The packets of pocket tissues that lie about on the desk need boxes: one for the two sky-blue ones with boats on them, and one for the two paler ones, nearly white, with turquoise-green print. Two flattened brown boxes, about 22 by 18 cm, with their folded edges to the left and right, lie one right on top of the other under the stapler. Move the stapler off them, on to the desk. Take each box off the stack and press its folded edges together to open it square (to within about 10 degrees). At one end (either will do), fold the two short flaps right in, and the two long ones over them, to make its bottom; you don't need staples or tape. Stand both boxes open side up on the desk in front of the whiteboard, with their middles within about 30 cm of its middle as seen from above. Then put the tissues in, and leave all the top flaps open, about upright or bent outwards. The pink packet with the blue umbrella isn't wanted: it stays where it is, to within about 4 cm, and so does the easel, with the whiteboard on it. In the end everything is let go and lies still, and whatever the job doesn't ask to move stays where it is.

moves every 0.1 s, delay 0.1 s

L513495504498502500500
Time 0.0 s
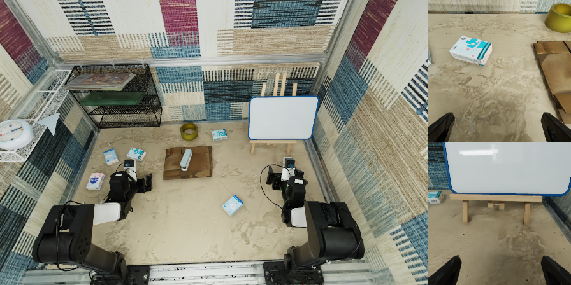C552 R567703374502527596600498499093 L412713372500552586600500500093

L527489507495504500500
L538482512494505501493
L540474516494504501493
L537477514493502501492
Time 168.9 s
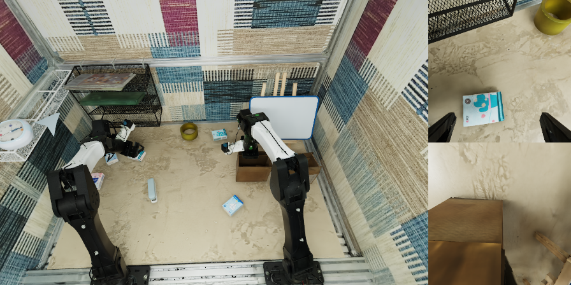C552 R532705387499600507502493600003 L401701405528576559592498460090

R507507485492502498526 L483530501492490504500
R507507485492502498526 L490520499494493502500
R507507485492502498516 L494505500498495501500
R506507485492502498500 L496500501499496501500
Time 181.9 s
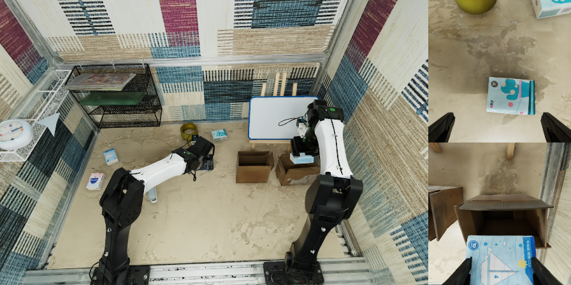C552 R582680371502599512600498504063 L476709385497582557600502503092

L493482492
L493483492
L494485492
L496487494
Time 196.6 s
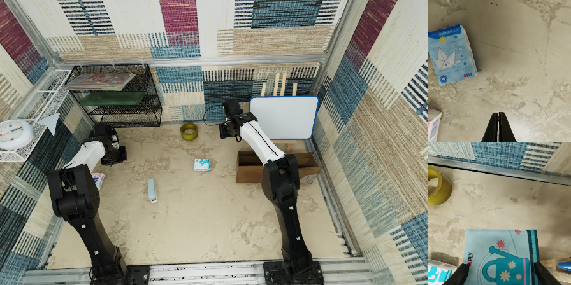C552 R514693416489583555598501519062 L387711390492593536598500521000

R518473464491503501490 L533486494503516500500
R519470462491503501490 L535485494504517500500
R522469457489503501490 L543487489503519500500
R524465455490503501490 L548487488503521500500
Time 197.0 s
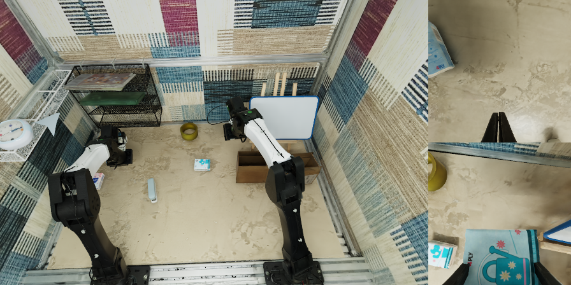C552 R519690408491588546599501516062 L397710387497593537600500507000

R524464454490504501490 L548487489503522500500
R524465453489504501490 L546488489503522500500
R524471451488505501490 L546490488503521500500
R524476450486505501490 L547492487502521499500
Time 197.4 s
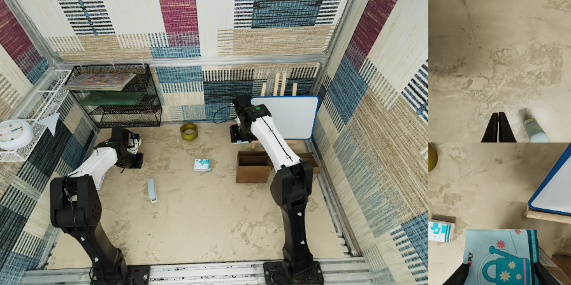C552 R526684397494593536599502512062 L411708382505593537599500487000

R525480447486505501490 L547493486502521499500
R525483446485505501490 L546493486502521499500
R522490451486504501490 L546495485502521499500
R519498456487504501490 L546495486503521499500
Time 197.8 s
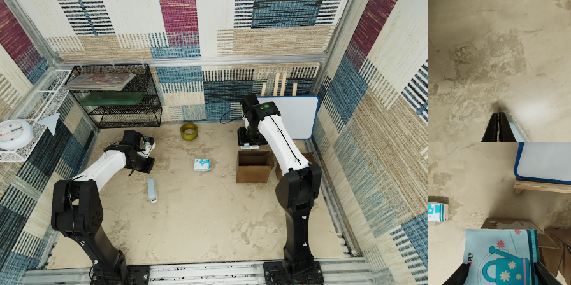C552 R533681386496597525600503506062 L425708378513593535594500467000

R512500467490503501490 L546497486503521499500
R506497476493501501490 L546498486503521499500
R502491484497500502490 L546498486503521499500
R502490486 L546499486503521498500
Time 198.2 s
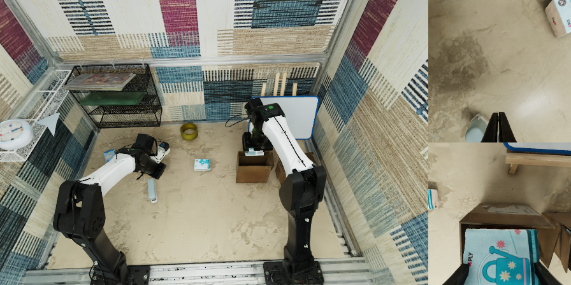C552 R537683380497599516600502503062 L438709373519593532586500449000

R502490487 L545500486502521498500
R502490487 L545501486502521498500
R502490488 L545504486502521498500
R502493491 L546508485501521498500
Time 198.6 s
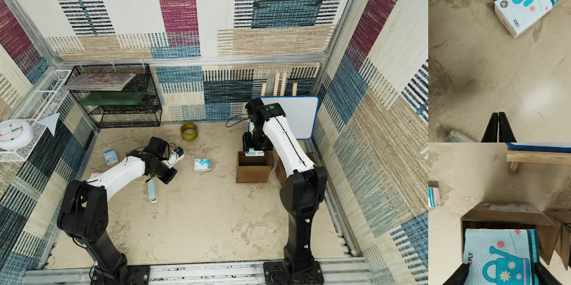C552 R537681379496599516600504503062 L451710368526592529574500433000

R501497495 L546513484500521499500
R500502498 L545517484499521499500
R500504500 L544518485499521499500
R500503501 L544516486500521499500
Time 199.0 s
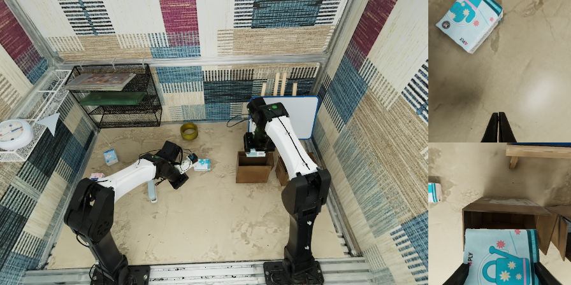C552 R537679376495599515600504503062 L464713363531592523559500419000

R500502501 L536521495500516498500
R499501502 L529526502501511498500
R499501502 L519521508501506498500
R500501502 L514514508502504498500
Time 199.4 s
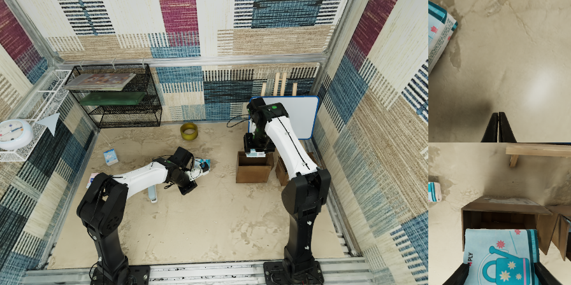C552 R537680376495599514600504503062 L473721360533593517547499412000

R500501502 L512505506502503497500
R499501502 L511501504502503497500
R500501502 L510502502501503498540
R500501502 L509503500500503499540
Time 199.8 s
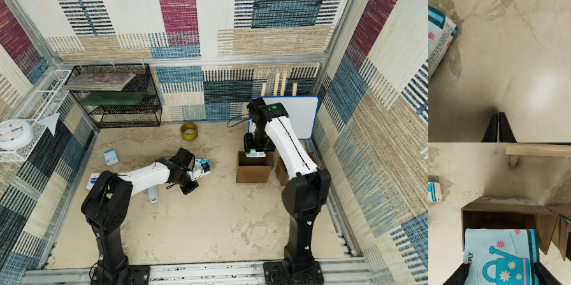C552 R537680376495599514600504503062 L474723362534592519547500412007

R499501502 L508503499499503499540
R500501502 L508503498499503499539
R500501502 L507501499500503499531
L505498501500502499513
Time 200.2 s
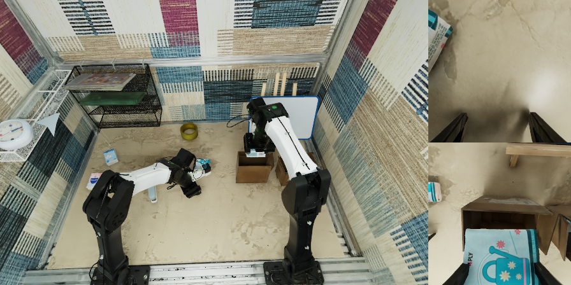C552 R537680376495599514600504503062 L475724361535592517546500411071

L504497502
L502498502
hold
L499502498
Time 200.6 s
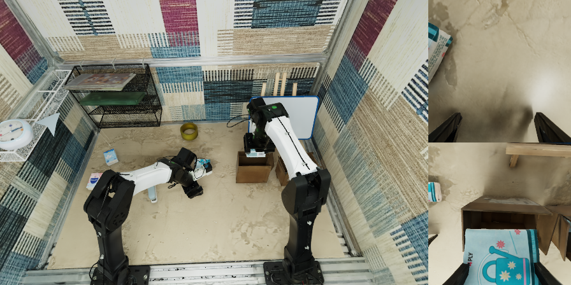C552 R537680376495599514600504503062 L476723362536592518544500410078

L499502498
L497487497
L495472496
L493459496
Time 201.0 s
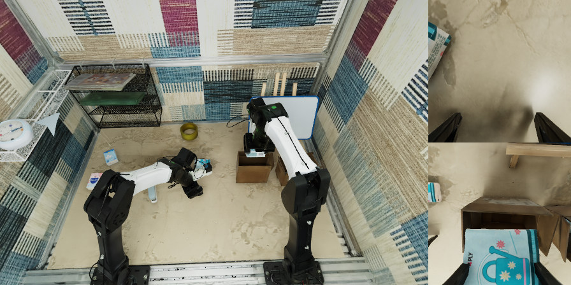C552 R537680376495599514600504503062 L476723362536592517544499410078

L489452494
L486452492
L483460490
L485472491
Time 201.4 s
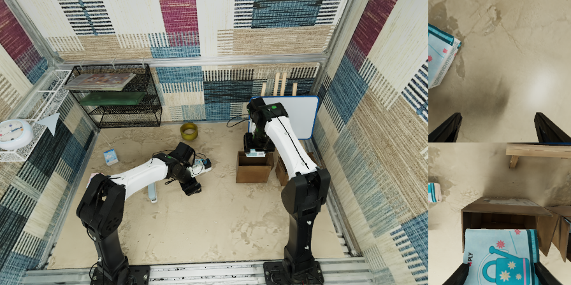C552 R537680377495599515600504503063 L475713360536592517543499410078

L485480492
L485482492
L486482493
L486482493
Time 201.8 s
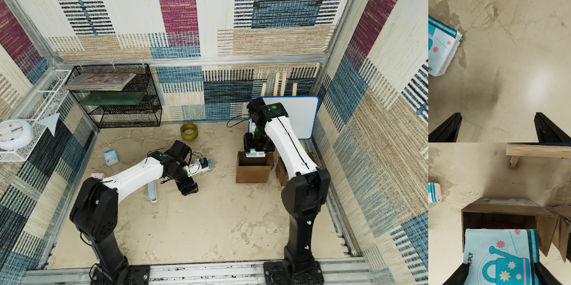C552 R537680377495599515600504503063 L472709358535592516543499410078

L486485492
L486488491
L486490490
L487491490
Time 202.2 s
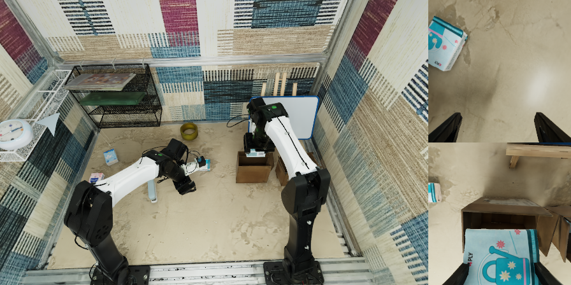C552 R537680377495599515600504503063 L470705358536592517543499410078

L489493492
L491494493
L492495494
L492495494
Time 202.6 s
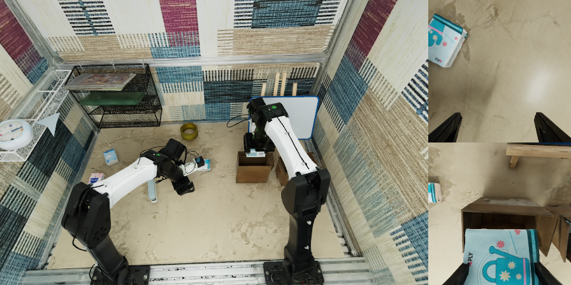C552 R537680377495599515600504503063 L469704357536592516543499410078

L492495495
L493495496
L496497498
hold
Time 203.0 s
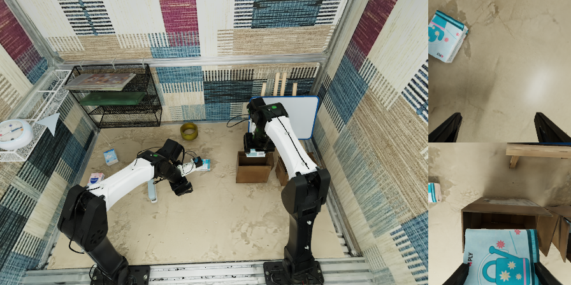C552 R537680377495599515600504503063 L467703356536592517544500410078

hold
hold
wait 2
R500508500498501499490 L490493503500496500500
R500517500496502498490 L480486505500492500500
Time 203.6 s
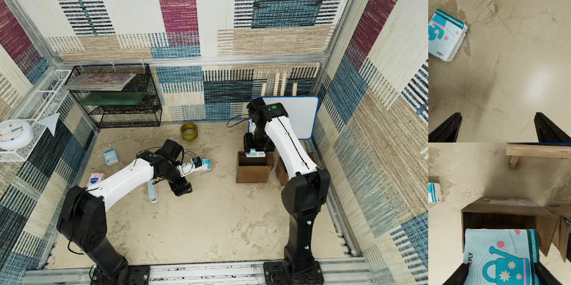C552 R537680377495599515600504503063 L467703355536592517544499410078

R500524503494503498490 L468486510500486500500
R500530504493503498490 L463489515501482499500
R500537504494503498490 L461494517501480500500
R500542504495502499490 L460500517500479500500
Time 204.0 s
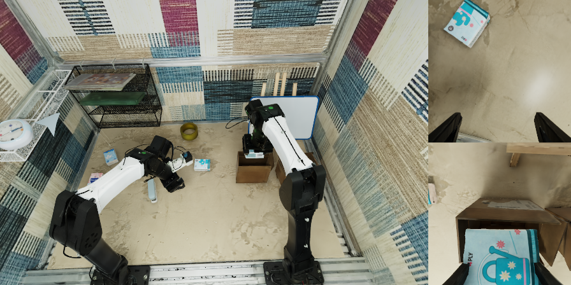C552 R537686378496599511600503502063 L457699359534591522555499416078

R500545502495502499490 L460501519500478501500
R500547502495502499490 L459500521501478501500
R500545502496502499490 L459499523502478501500
R500542502497502499490 L459499524502478501500
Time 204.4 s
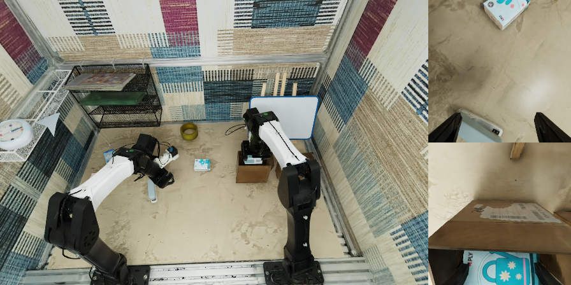C552 R537698379498600505600502501063 L444700363529592526571498430078

R501538497497502499490 L459499524502477501500
R502535492495502499490 L458499525502477501500
R502525491496502499490 L458500526502477502500
R502516494497502499490 L458500528502477502500
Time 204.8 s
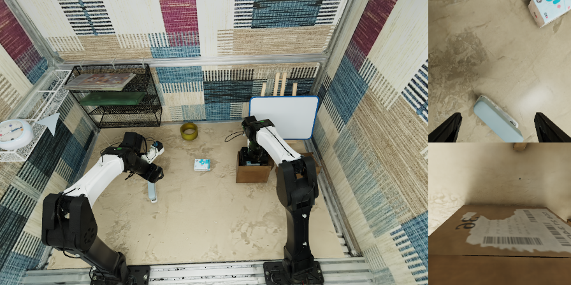C552 R537709378499600502600501501063 L431700368523592532584497446078

R501509495498502499519 L458501530502477502500
R501507495498502499519 L457501531502477502500
R502507493497501499517 L456501531502477502500
R502507493497501499500 L456501530502477502500
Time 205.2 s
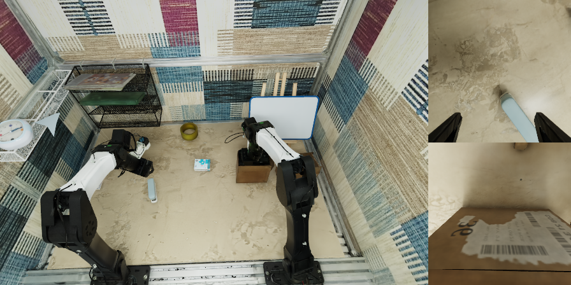C552 R537710379499600503600501501080 L418701374515592535594498466078

R503493487494501498500 L457501529502477502500
R504477482492501498500 L457502528502478502500
R504473483493501498500 L467501524502483502500
R503463490498500499500 L468501523502483502500
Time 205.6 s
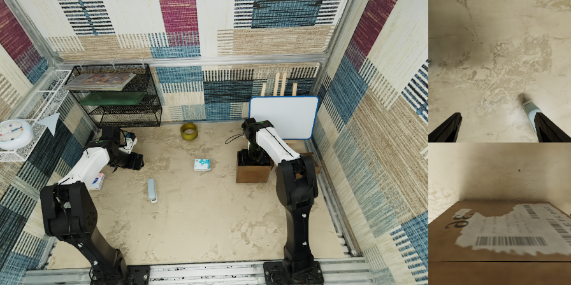C552 R538708376500600499600500500080 L406701379508592538599498485078

R502458492501500500500 L467502523502482502500
R501459495503500501500 L469502522502484502500
R500452499508500502500 L467503522501483502500
R499447501511500503500 L466503522501483502500
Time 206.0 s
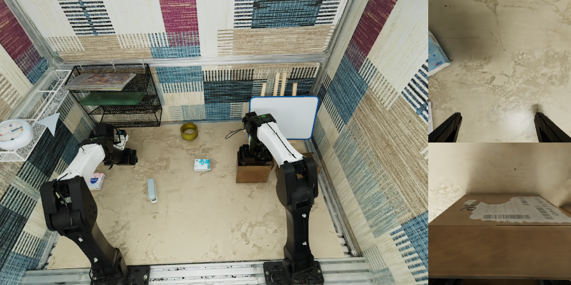C552 R538701376500600499600500500080 L398701384503592539600497499078

R499445502512500503500 L468503521501484502500
R491445500513500503500 L463505520500481502500
R484450496511500501500 L459506520500479502500
R475461496511500500500 L454506523500477502500
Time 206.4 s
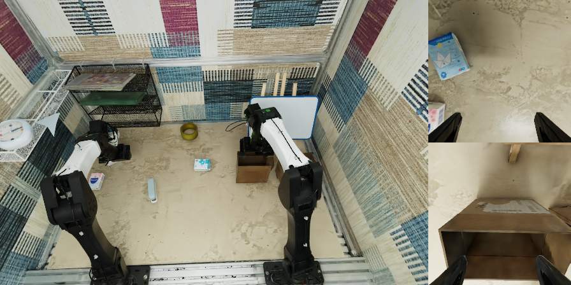C552 R537689378497600509600503499080 L389701389497592540599497513078

R464469498512500500500 L451508522499476502500
R460477500513500500500 L451508521498475502500
R461479505516502500500 L452509520498475502500
R462481510518503500505 L462519517498480502500
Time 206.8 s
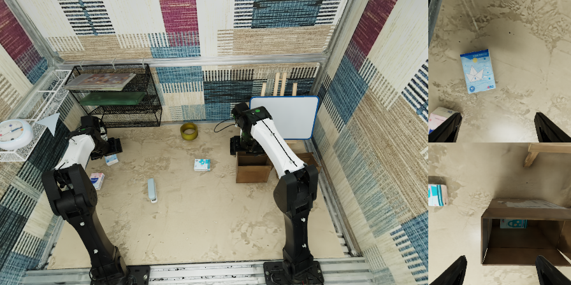C552 R526685377498599515600502501080 L376702396489591539594497533078

R462484513519503501505 L471529514498484502500
R462490513519503501500 L482527508497489502500
R463497513518503501500 L488518508499493502500
R463501513518503501500 L489506509501494503500
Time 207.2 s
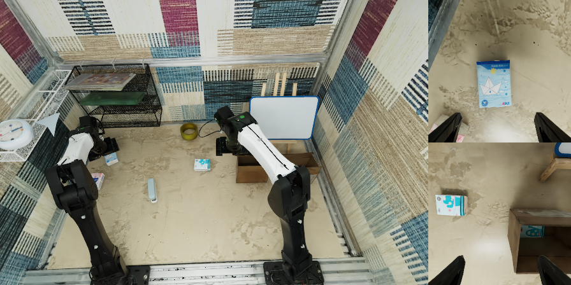C552 R513685379499596528600501501085 L369708398486593534590498544078

R463502515519503501500 L490500509502495504500
R463505516519503501500 L490500509502496504500
R464508516519504501500 L490501508502496504500
R465513517518504501505 L492502507501497503500
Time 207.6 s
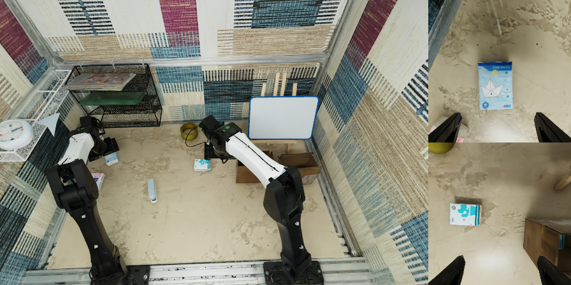C552 R502689381500592540600500501085 L368708399484592535589498546078

R465519517518503501506 L495504504500498502500
R466522517517503500505 L497504502
R466522516518503501500 L499503500
R475511515515503501500
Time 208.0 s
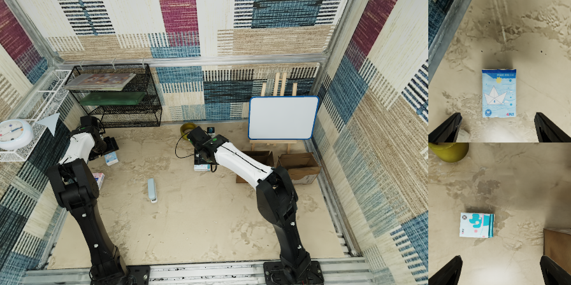C552 R492698383501586551600499500091 L366709401481592535588500548078

R477508513514503502500
R479505514514503502500
R479508512513502501500
R483507508510501500500
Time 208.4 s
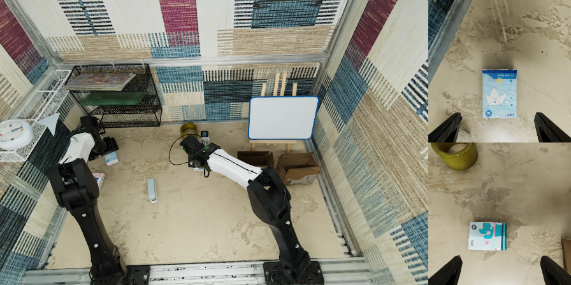C552 R486703386501580559600500498091 L366709401481592535588500548078

R487507507508501500500
R491505507507501501500
R492505507506501501500
R492507505505501500500
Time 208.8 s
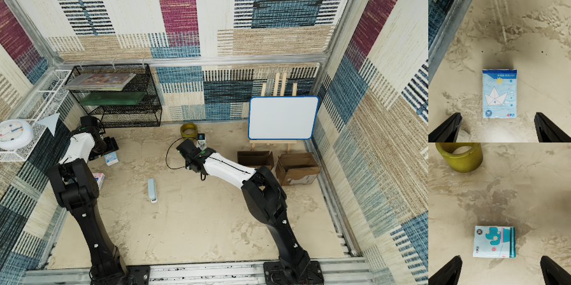C552 R483706387501578563600500498091 L366709401481592535588500548078

R492507505505501500500
R492507504504501500500
R492506503504501500500
R493505503504501500500
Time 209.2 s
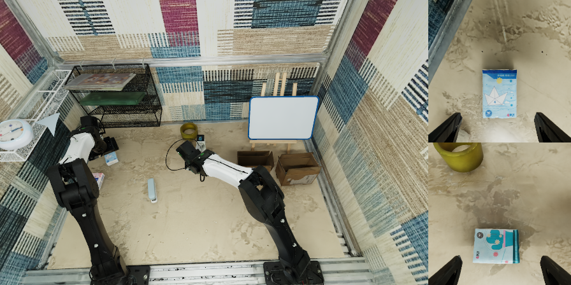C552 R482709388502577564600500498091 L366709401481592535588500548078

R493502502504500500500
R494498502504500501500
R495498501504500500500
R495498501504500500500
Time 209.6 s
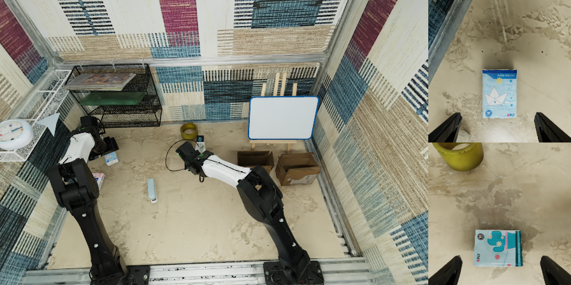C552 R482711389502577564600500497091 L366709401481592535588500548078

R496497501503500500500
R496497500
R498498500
hold
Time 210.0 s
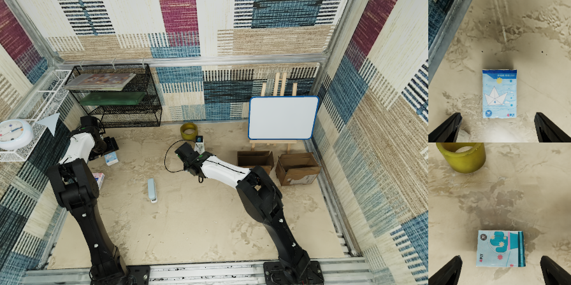C552 R481711389501575566600500497091 L366709401481592535588500548078

hold
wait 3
R500510501497500500500 L500510501
R500520502494500500500 L500520501
R501529504491499500500 L500530502
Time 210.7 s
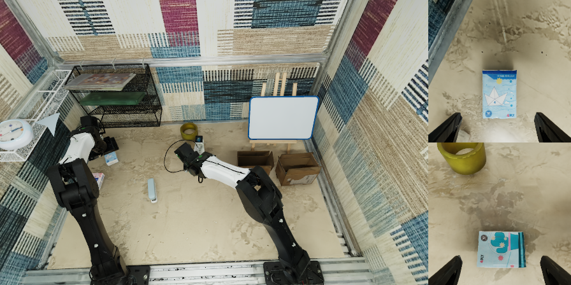C552 R481711389502575566600500497091 L366709401480591536588500548078

R500532505489499501500 L501540500
R498524506492499502500 L500540501
R499516509495500503500 L500536501
R499509507498500503500 L500526501
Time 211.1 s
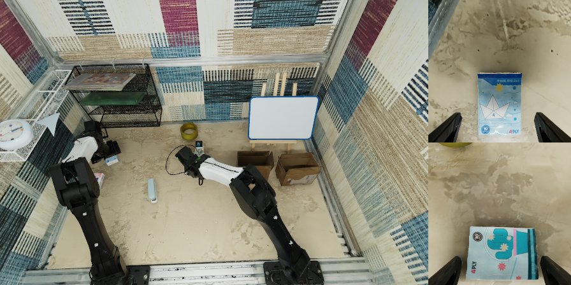C552 R481722388503580560600497498091 L366718402481592535588500548078

R497504506499500504500 L501518501
R496500506500500504460 L501513500500500500460
R497499505499500503460 L501512498499500499460
R498500504499500503460 L502513496498500499460
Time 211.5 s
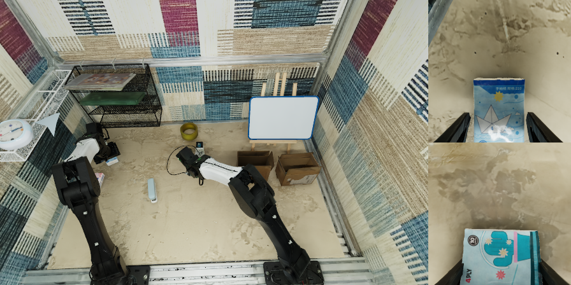C552 R481724389503580559600498498069 L366720403480591537588500548051

R498500504499500503460 L502513495498500499460
R499499504499500503460 L502513495497500499460
R499499504499500502460 L502513495497499499460
R499499503 L502512494497499499490
